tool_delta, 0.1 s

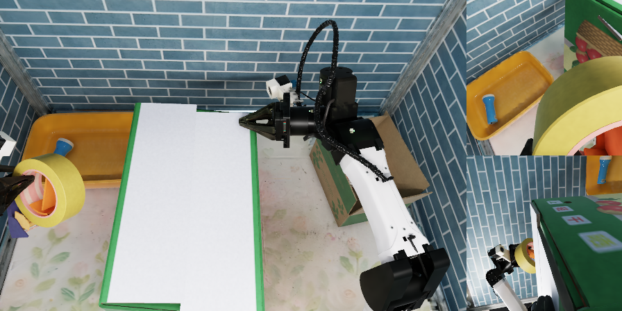R 47 567 427, -98 17 8, 16 99 -3, 0. L -346 556 289, 40 59 70, 82 11 -56, 24. Camera 963, 3 85 52, 100 -4 0

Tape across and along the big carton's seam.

R507529505494502510500 L432482535500476493476
